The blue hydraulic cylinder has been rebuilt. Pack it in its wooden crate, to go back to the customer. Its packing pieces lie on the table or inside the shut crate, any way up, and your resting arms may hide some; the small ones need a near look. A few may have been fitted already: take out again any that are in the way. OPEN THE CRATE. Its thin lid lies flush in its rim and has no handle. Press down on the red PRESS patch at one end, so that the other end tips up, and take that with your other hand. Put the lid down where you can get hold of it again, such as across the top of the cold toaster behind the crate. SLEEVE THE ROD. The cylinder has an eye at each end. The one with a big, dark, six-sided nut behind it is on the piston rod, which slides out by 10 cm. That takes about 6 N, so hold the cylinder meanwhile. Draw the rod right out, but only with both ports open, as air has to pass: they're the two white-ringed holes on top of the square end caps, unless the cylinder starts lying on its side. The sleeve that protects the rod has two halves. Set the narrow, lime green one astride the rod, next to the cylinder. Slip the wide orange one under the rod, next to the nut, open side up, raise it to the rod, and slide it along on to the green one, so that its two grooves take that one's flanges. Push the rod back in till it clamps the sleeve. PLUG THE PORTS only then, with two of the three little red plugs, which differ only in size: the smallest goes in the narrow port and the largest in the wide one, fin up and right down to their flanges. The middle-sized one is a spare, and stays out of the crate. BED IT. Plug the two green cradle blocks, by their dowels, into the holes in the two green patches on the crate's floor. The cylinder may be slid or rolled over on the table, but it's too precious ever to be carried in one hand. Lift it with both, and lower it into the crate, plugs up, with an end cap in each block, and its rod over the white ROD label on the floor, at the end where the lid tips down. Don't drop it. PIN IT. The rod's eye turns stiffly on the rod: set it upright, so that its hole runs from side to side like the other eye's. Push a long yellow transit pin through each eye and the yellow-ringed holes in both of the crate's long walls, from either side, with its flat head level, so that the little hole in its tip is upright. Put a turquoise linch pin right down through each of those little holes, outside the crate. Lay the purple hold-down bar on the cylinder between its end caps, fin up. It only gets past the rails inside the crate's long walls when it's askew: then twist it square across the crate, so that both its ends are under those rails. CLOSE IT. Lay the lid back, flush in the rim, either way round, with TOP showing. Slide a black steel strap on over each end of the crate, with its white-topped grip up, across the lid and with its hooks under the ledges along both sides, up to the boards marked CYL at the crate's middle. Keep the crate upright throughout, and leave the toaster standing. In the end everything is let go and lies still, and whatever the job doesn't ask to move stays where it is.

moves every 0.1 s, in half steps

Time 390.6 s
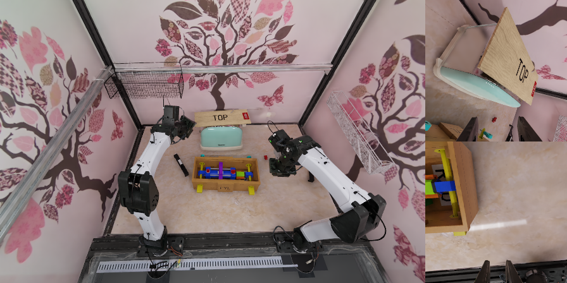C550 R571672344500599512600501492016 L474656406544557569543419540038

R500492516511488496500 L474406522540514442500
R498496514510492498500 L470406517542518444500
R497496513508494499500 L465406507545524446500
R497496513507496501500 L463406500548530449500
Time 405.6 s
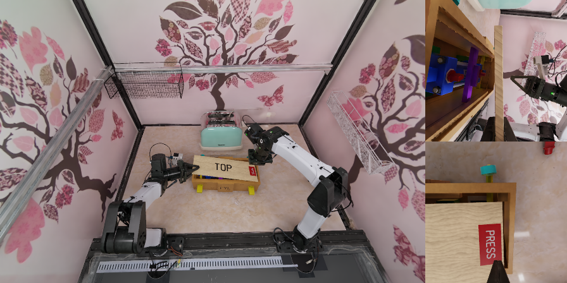C550 R553679361501599517600500497000 L483680358589523539517403518006

R500536503 L501500530507500501495
R500534503 L503496531507500501495
R500528500 L502494525510500501495
R500524500 L502492520516502500495
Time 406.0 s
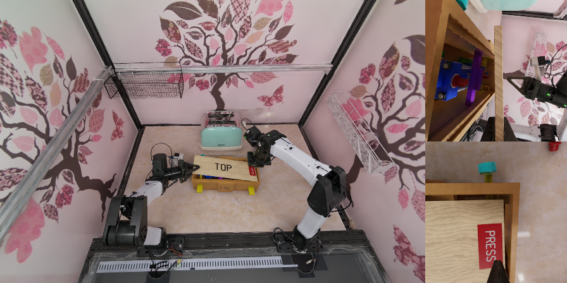C550 R553683362501599516600499497000 L483682359590523538517403518006

R500520500 L500492518517500501495
R501520498 L499496517517500501495
R501518498 L500500513516500500495
R503518497 L499506510513500500495
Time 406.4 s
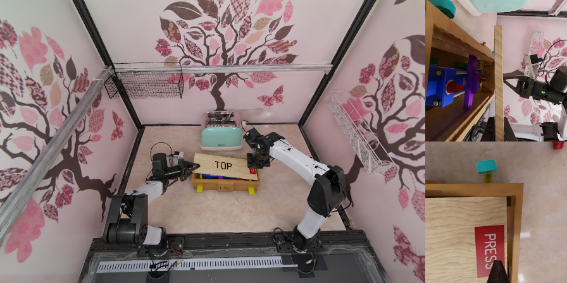C550 R552687362501599516600499497000 L483681360590520539517402512006

R503516497 L501510508513500500495
R503518497 L501508508513502500495
R503518497 L498506509513502500495
R501518498 L498506509513500500495
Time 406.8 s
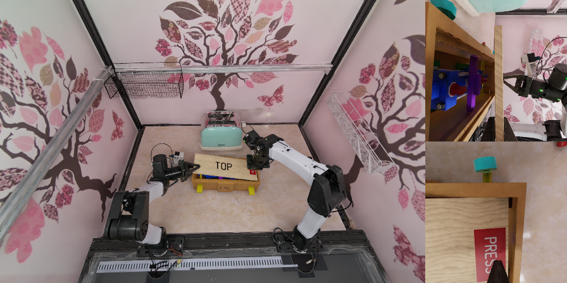C550 R553689362501599516600499497000 L483682360590519539517402508006

R501518498 L499506507514502502495
R501518498 L500506506514502502495
R503514497 L499506507513502500495
R503508497 L500506506514502502495
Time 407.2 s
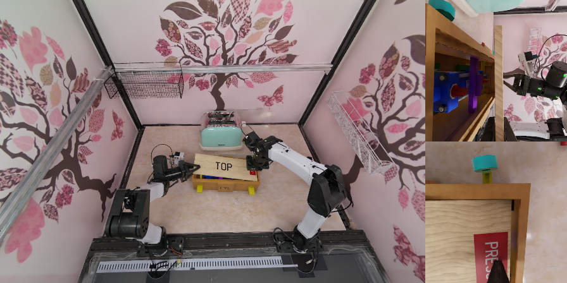C550 R552691362501599517600500497000 L483683360590517539517402505006

R503504497 L500510503512500502495
R504504495 L500512500510500501495
R504504495 L504514498509500502495
R504502495 L507512501506500502495
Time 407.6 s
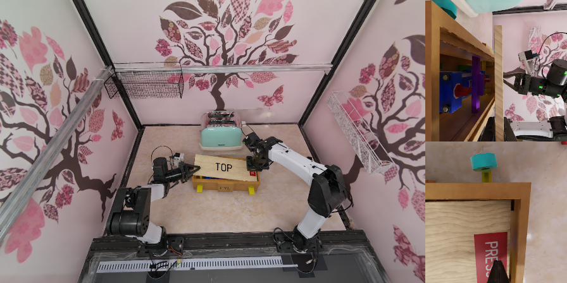C550 R553692362501599517600500497000 L483684360590516540517401502006

L509508502
L513506503
L510508503
L507508504
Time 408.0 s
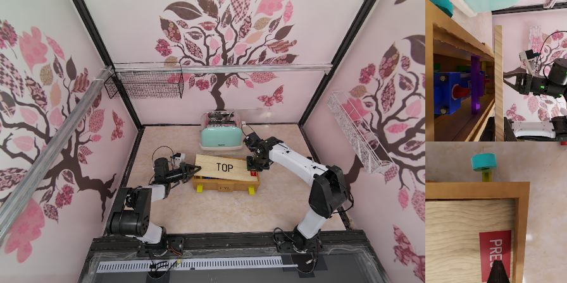C550 R553692362500598518600500497000 L485684360590516540517402500006

L503508503
L502508504
L502508504
L502508504
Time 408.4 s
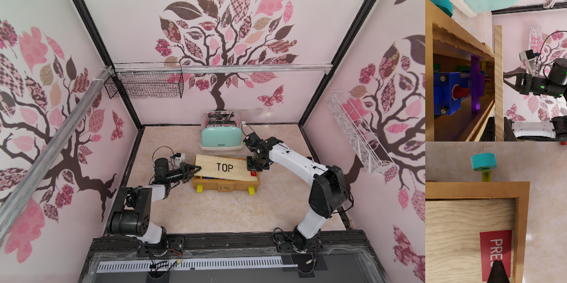C550 R553692361500598518600500497000 L485684360590516540517401500006

L502506504
L502504501
L502504501
L502504501
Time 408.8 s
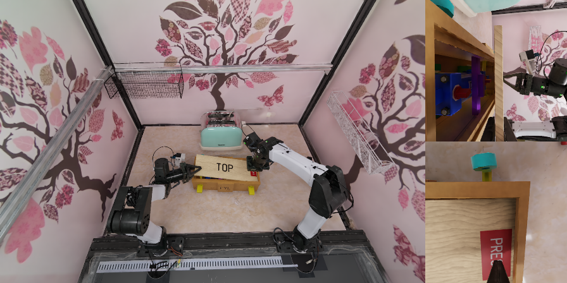C550 R553692361500598518600500497000 L485685360590516540517401500006

L502504501
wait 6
R500506500
R500510500
R500514500
